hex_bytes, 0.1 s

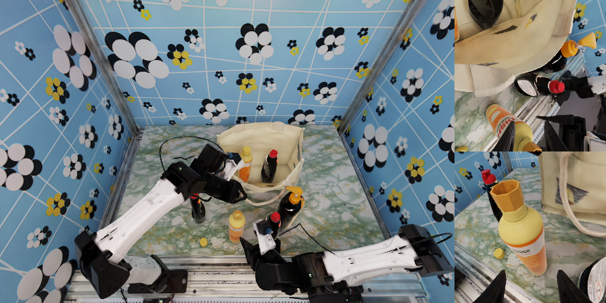R 73 727 216, -50 44 74, 86 19 47, 53. L 41 634 319, 68 72 9, 66 -56 -51, 31. Camera 898, 0 79 62, 100 0 0

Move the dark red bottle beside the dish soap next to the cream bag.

82D84A7BE79D7BF81B6CB800800800800800800AD6
